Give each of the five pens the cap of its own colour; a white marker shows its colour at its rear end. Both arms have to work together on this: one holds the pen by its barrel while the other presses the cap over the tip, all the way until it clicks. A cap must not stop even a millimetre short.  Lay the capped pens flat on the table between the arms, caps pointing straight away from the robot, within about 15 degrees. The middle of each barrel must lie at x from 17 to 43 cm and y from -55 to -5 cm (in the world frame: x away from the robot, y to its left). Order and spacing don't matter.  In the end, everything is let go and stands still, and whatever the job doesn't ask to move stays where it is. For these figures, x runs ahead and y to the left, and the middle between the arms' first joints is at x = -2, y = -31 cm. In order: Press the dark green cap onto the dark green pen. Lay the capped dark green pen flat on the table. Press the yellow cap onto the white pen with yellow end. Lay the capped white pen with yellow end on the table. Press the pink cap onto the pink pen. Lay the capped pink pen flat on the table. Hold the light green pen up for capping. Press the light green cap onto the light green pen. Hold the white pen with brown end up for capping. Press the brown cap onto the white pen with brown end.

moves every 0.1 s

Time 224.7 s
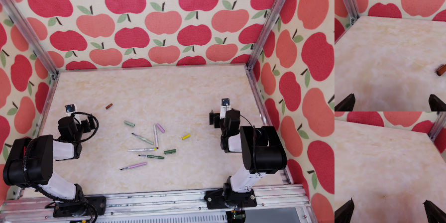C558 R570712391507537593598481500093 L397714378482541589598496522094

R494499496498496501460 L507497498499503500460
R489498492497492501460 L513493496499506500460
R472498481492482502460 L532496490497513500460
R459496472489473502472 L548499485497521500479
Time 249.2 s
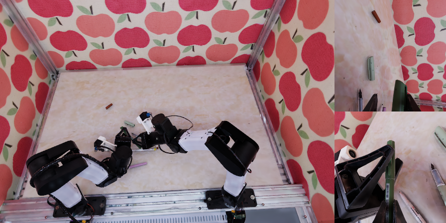C558 R464710348414549516547565560010 L453712355492524597517405525036

R504508493495499496491 L487496488498499505500
R508504498497501496491 L481494481499499504500
R513500503499504495491 L477493477
R529503516504510491491 L480495482500497502500
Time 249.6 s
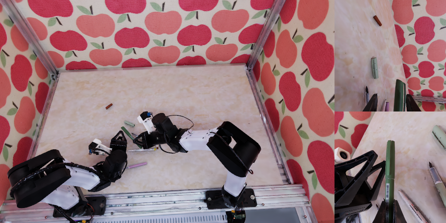C558 R465709348415550517549564559010 L449710350495525597520405525036

R542508527508516487491 L484495489500496502500
R561520539512524480491 L490499496500496501500
R576532545513529474491 L491503498500496501500
R584539550512532469491 L492504499501496501500
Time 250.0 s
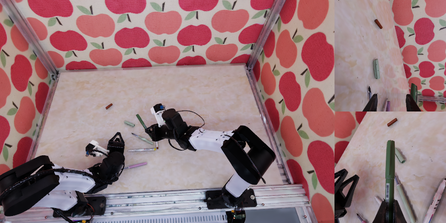C558 R482707362428555543569549553010 L447709348494526596522406526036

R588540553512534467491 L493502499501496500500
R589536553510534465491 L494499500502496499500
R590533550507534464491 L494496500503496498500
R583532543504531466491 L494496500503496498500
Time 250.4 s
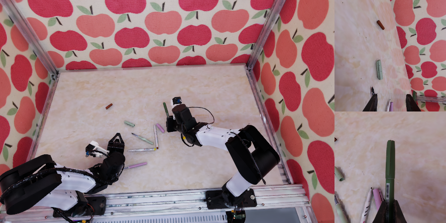C558 R508712380465563569594522528010 L447710348493526596522406527036

R572531539502527468491 L495497500502497498500
R554535525499520475491 L497498500501498499500
R541537515497515480491
R527537504497509486491
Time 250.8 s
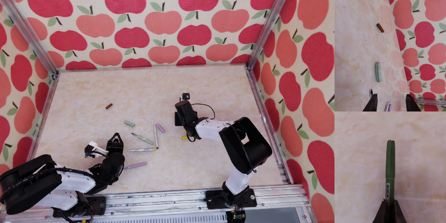C558 R523719389492566574600502509010 L446710348491525596521406526036

R517534500497505490491
R511526499499503493491
R510523497499503495491
R510520496498503495491
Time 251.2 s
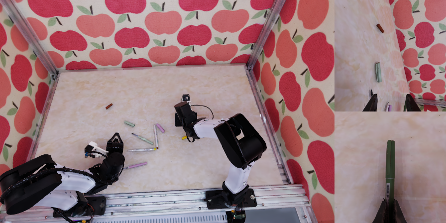C558 R523722391495566575600499507010 L446710348491525596521406526036

R511520493497502495491
R511521492496502494491 L506500501498504501500
R511521492496502494491 L512501502497508503500
R512522491496502494491 L528504505492519508500
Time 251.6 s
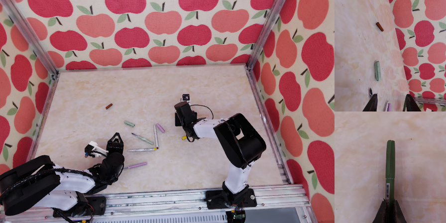C558 R523722391495565576600499507010 L447710348494526596522406526036

R512522491496502494491 L542507507488528514500
R510519492496502495531 L561508510484541522494
R507511495497501497531 L574510510483550529494
R503494498499501498523 L581515508485557535500
